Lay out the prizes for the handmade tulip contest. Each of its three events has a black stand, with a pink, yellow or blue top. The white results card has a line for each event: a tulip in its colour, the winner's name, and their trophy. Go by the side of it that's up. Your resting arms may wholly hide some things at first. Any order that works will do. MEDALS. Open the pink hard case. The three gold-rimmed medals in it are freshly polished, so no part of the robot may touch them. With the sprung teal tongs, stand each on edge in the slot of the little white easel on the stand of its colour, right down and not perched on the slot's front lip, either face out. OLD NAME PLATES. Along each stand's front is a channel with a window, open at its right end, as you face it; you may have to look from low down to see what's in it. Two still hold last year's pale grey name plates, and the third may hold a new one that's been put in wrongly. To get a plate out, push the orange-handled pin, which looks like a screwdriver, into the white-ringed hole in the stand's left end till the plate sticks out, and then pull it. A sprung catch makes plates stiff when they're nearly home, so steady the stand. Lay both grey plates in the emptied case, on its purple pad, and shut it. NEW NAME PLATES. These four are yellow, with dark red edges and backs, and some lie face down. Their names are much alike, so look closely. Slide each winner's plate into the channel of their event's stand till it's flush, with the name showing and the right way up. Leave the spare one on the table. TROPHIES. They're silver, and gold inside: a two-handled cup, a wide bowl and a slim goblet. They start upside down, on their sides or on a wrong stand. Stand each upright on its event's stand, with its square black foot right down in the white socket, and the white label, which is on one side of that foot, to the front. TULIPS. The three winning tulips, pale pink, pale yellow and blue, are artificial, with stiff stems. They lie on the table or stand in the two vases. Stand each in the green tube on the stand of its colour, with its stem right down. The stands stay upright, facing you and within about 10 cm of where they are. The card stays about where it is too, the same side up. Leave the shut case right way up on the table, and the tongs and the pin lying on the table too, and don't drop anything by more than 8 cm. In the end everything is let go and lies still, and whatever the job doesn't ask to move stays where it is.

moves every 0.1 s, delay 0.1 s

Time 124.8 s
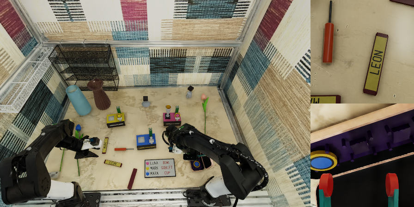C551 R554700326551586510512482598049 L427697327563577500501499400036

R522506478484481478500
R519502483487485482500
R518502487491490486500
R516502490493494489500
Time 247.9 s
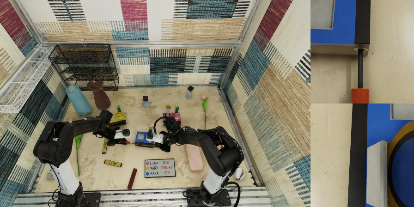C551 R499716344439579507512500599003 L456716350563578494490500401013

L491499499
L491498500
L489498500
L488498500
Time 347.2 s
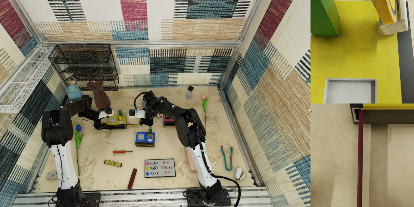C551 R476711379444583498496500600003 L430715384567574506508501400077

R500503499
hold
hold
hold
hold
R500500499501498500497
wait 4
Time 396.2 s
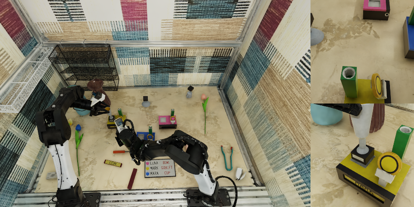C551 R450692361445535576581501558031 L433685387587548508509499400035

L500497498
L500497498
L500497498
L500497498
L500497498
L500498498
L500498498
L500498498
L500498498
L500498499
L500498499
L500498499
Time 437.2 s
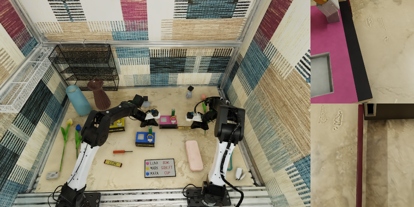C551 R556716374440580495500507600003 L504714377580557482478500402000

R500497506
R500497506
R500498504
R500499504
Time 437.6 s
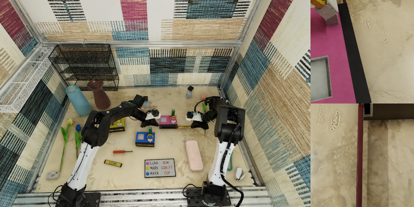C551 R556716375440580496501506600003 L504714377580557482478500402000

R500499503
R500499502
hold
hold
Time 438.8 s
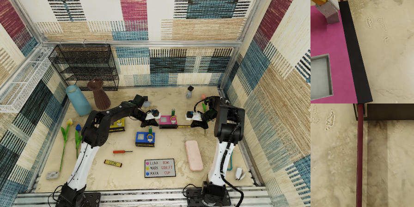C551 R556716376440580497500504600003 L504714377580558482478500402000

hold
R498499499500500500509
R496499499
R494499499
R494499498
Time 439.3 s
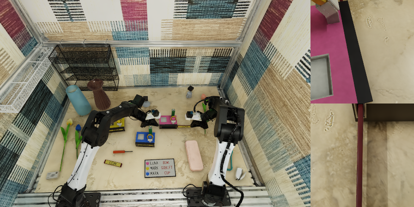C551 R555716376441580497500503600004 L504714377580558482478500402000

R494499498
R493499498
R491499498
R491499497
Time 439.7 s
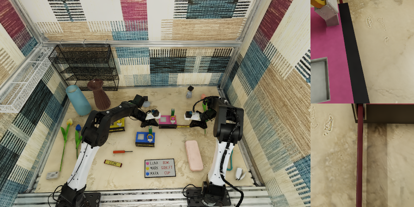C551 R554716376440580497500503600004 L504714377580558482478500402000

R493498497
R494498498
R497498498
R499498497
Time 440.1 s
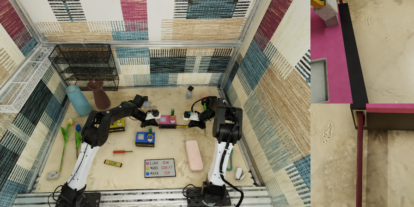C551 R552716376440580497499503600004 L504714377579558482478500402000

R499498497
R500498497
R500498498
R500498498
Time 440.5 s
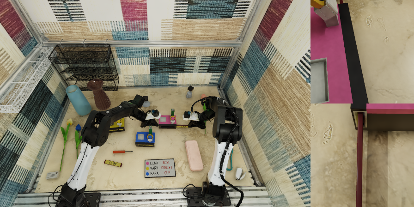C551 R552716376440580497500503600004 L504714377579558482478500402000

R500498498
R500498499
R500498499
hold
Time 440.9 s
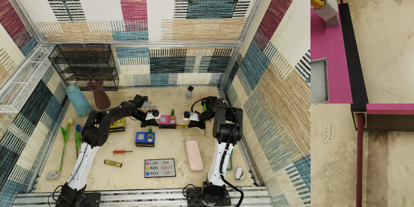C551 R552716376440580498500503600004 L504714377579558482478500402000

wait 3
R494498498501501500500
R488497498502502500500
R481497499503502500500
R476497504504501500500
R471498506503501501500 L502499500
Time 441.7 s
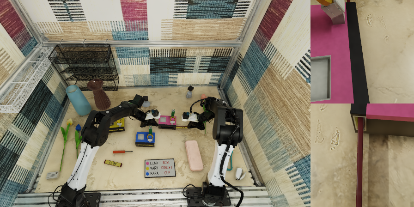C551 R550715374443582499502503600004 L503714378579558482479499402000

R467499506502501503500 L504499499
R465500505501500504500 L507498497
R465501504501500506500 L507498497502502499500
R466501503501499506500 L507498497502502499500
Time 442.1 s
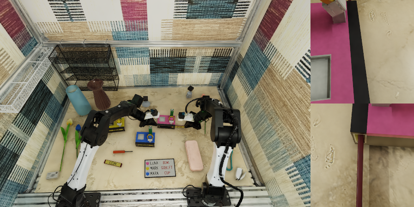C551 R543715375445584501502501600004 L502715378579559482479498402000

R471501502500500506500 L505498499
R482500504501501504500 L499498503
R491500505501502504500 L493499507
R496500506502502503500 L494499505
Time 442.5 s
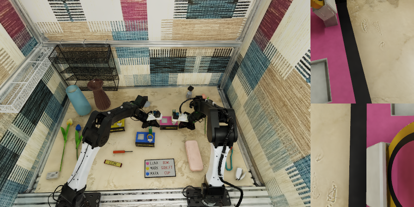C551 R537715374443582499501502600004 L506714376579558481477500403000

R497500506502502503500 L495499504
R497499506502501503514 L495500503
R497499506502501503511 L496500502
R498500505502501502505 L498500500
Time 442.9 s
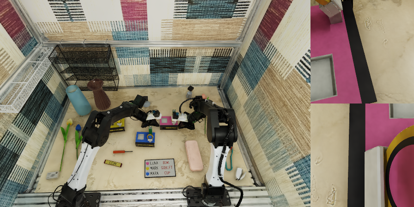C551 R536715375442582499502502600012 L505714377579558482478501403000

R499500504
R499501503 L500500498
hold
R510500500
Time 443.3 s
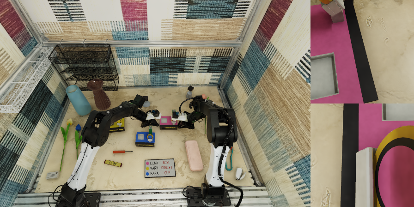C551 R536715376441581501502501600015 L504714377579558482478501403000

R519500500
R521500499
R523500499
R520500498
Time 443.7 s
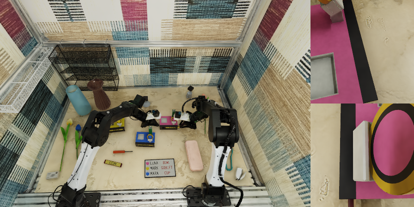C551 R539715376440580502504500600015 L504714377579558482478501403000

R516500498
R512501497
R508503497498498499500
R505504497498498500500
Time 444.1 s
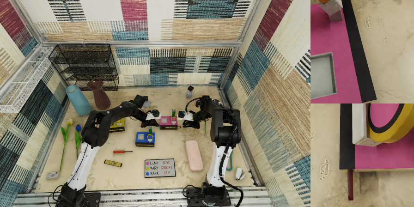C551 R543714376441580503504499600015 L504714377579558482478500403000

R504504498
R504504498497499499500
R504504498497499499495
R504505498497499499495
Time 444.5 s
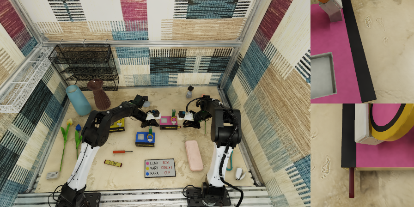C551 R544713377440580503502498600013 L504714377579558482478500403000

R503506497497500499495
R502506497497500499495
R501503498499500499495
R501502499500500499495
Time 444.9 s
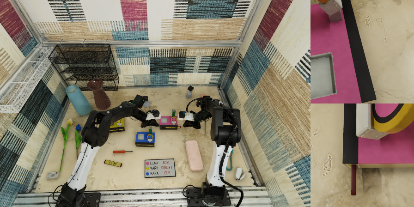C551 R544714376440580501502501600002 L504714377579558482478500403000

hold
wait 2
R498501500500500499509
R495501500
R493501500
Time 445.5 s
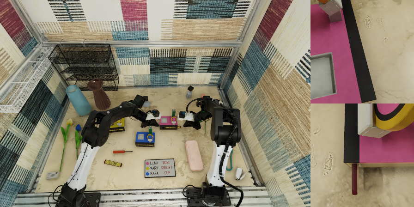C551 R544714376440580501502501600000 L504714377579558482478500403000

R492501500
R489502500
R490501499
R492501499
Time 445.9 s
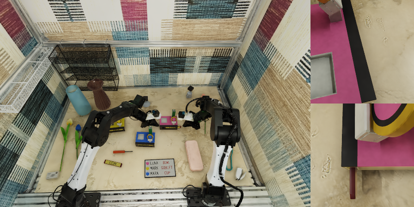C551 R543715376440580501502501600000 L504714377579558482478500403000

R495500500
R496500500
R496500499
R496500499
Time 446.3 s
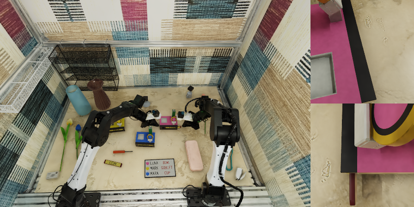C551 R543715376441580501502501600000 L504714377579558482478500403000

R496499499
R498498500
R499498501
R500498501
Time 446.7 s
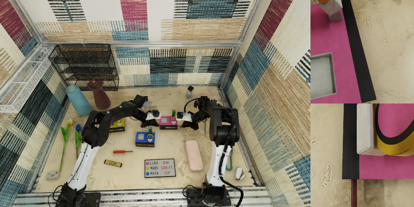C551 R542716376441580500503502600000 L504714377579558482478500403000

R500497501
R500497500
R500497500
R500497500
R500497501
R500497501
hold
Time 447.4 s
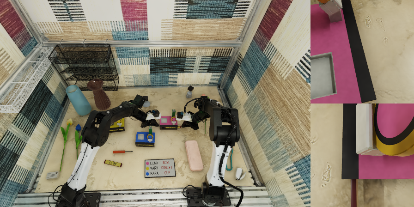C551 R542715376441580501503501600000 L504714377579558482478500403000

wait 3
R502500499500499504490 L502499498
R505500497500499509500 L504499496
R506500496500499513500 L503499497
R505501494499499517500 L502500498
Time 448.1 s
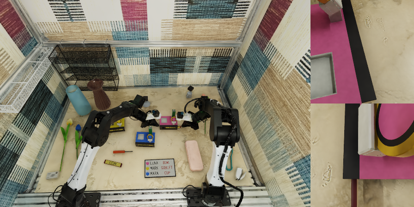C551 R542715376439579501502500600000 L504714377579558482478500403000

R502503494498499514500 L501500498
R498506493497499511500 L501500498
R495508494496499508500 L501500497
R496508494496499506500 L501500497
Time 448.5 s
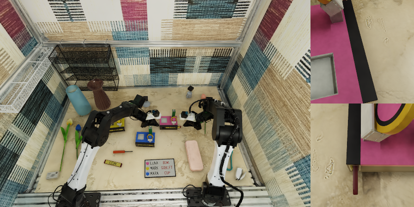C551 R544713376432574503501497600000 L504714377579558482478500402000

R493509494495499505500 L501499498
R489510494495500505500 L501496500
R487508495495500504500 L501495501
R486506496497500503500 L500495501
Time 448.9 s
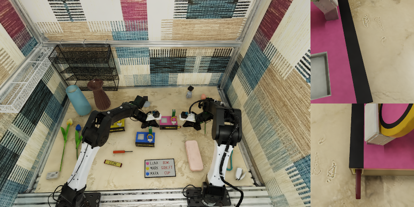C551 R543714375431572502501498600000 L505715376579558482478499402000

R484505498497500503500 L500496501
R485505499498501503500 L500497501
R486504501499501503500 L501500501
R487504500499502502500 L503501501
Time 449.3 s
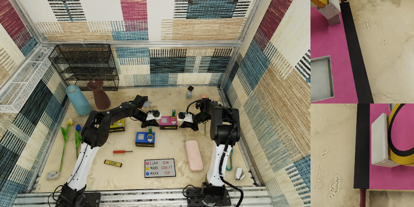C551 R539714374430572500500500600000 L505714377580558482478500402000

R486502501 L504501500
R486501501 L505501501
R485498502 L507501501
R484497502 L508501501
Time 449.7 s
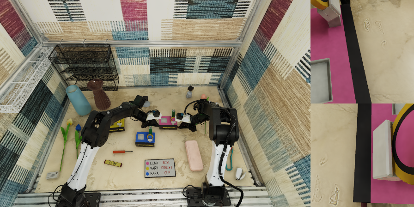C551 R536716374430572499501502600000 L505714376579558482478499402000

R488496503 L508501501
R491496503 L507501502
R492495503502500503500 L507501502
R492495502502499503500 L507501502
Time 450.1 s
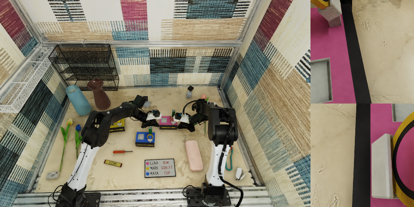C551 R535716374431572499502503600000 L505714376579558482479499402000

R492495502502499503500 L507501502
R492495502502499503500 L507501501
R500495502502499503500 L503501500
R505495502502499503500 L499503498
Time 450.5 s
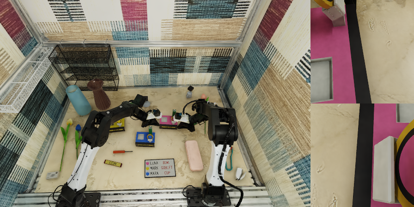C551 R535716374431572500502502600000 L505713378579559484480501402000

R510495502 L496504497
R510495502 L496504497
R512496502 L494504497
R514497502 L493504497
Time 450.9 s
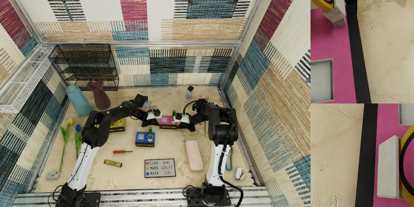C551 R535716374429571499500500600000 L505713378579559484479501402000

R516498502 L491504498
R518500501 L489505498
R519501500 L488505498
R517503500 L487505498
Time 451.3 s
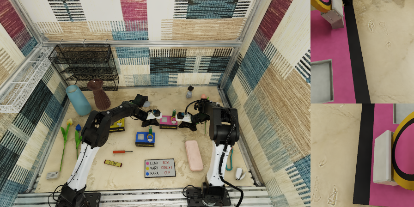C551 R537714374428570500500499600000 L505713378579559484478502402000

R514504500497501499500 L487505498497499499500
R511505499497501499500 L488505497497499500500
R510505499497501499500 L488505497497499500500
R510506498497502499500 L489503499
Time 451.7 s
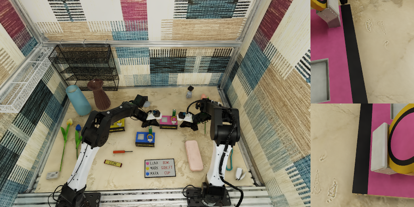C551 R539714375428570501499498600000 L505714377579559483478502403000

R510506499497502499500 L488502500
R508506499497501499500 L491501499
R506506499 L492499501
R503505498 L495496501
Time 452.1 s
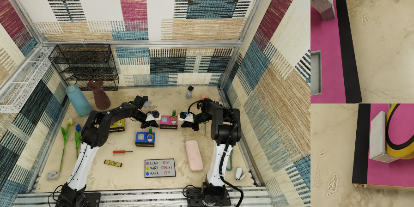C551 R540714375428570501501499600000 L504715376579558482478500402000

R502503498 L498495501
R501501499 L500496499
hold
hold
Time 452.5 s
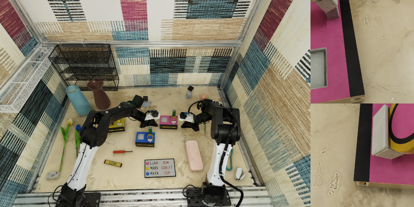C551 R541715374428570500500501600000 L503714377580558483478501402000

L500502499
L500502499
L500502499
L500502499
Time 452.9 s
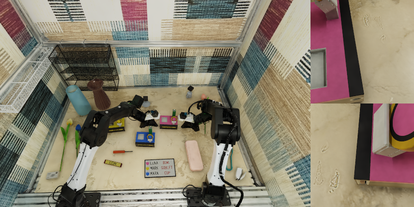C551 R541715374429570500500501600000 L503714377580558483478501402000

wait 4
R504486499504500500540 L497486501500499500540
R508472497508499500540 L494470503500498500540
R503455493515497500540 L499448511500492499536
R496441490522495501540 L505429521502486498512
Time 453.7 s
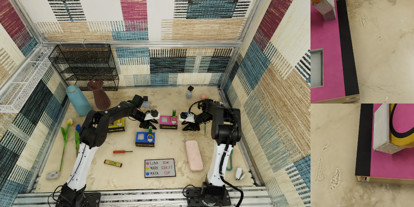C551 R543711374429571503500497600046 L502710376579558482479498402045

R487438485526494501540 L509419533503480498506
R482443484528493502526 L510419539503476499500
R478451483529493503510 L509430543502472500500
R474455484529492504500 L506441544500469500500
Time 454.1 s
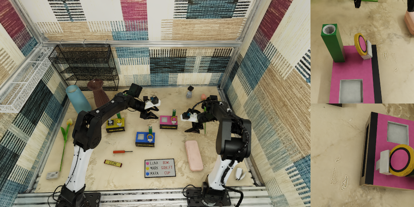C551 R540694368430570517495473596091 L505685385583555500498503400051

R472458483530492504500 L505455544499468500500
R472459483531492504500 L504461546501467499500
R471461482532492504500 L501467547503466498500
R470463482532493505500 L499472549504466498500
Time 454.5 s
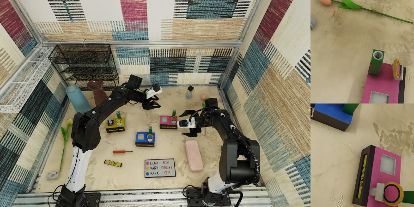C551 R534685360429565527489452587091 L506676394580557517521500402051

R470466481531493505500 L496477549505465497500
R470467481531494505500 L495479550507465496500
R471468483531494505500 L492490548507465496500
R473470484532495504500 L490497546507465496500
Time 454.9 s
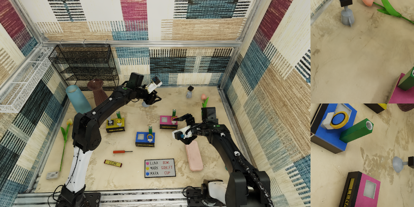C551 R525678351425555537483430569091 L505673404572558539548500412051

R475473486532496503500 L487508543506465497500
R477474487532497503500 L485514541506465497500
R479474489533498503500 L483520537506464496500
R481474491533499504500 L481525535506464496500
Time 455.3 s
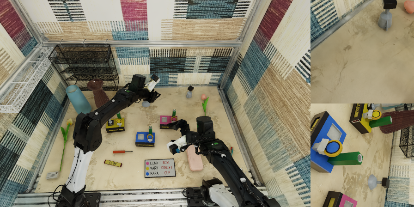C551 R516673342421543544479414547091 L502676412558556559571501430051

R483474493534499504500 L479530531506464496500
R485473495534499505500 L479529529507464496500
R488471497535499505500 L477532524507464496500
R490470498536498505500 L475535519506464497500
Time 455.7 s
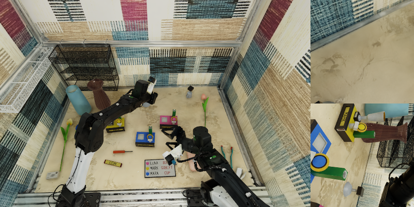C551 R510672336418531548478405523091 L497684417539555574588501453051

R494471501529499505500 L480527515506472497500
R497473503521501505500 L480522512506474497500
R499475504516501505500 L480518509507475497500
R499479502512501504500 L480519507506475497500
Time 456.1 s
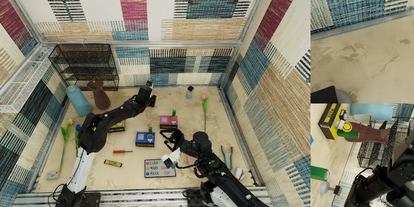C551 R509669336417521552478403505091 L492691418521554581597501474051

R499482502510501504500 L485517506505480498500
R499484501509501504500 L486516504505482499500
R499486501508500504500 L486515503505483499500
R499489501506500503500 L486516501504484499500
